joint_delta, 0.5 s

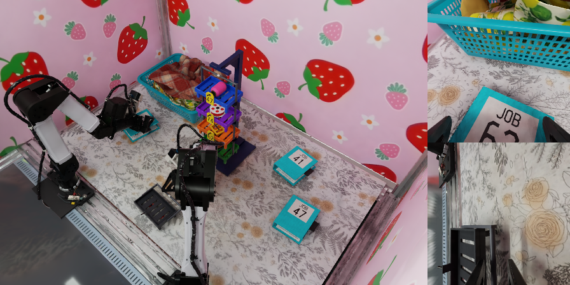R joints 37 123 79 -56 -50 -39, 201 9 42, -56 55 -62, 70 -8 -71, 25. L joints -4 90 22 38 -15 -5, 370 331 63, 85 22 -48, 23 -97 -4, 95. Camera -173 -534 1025, 49 43 -76, 65 -76 -1

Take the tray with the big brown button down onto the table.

R403398405547473380501
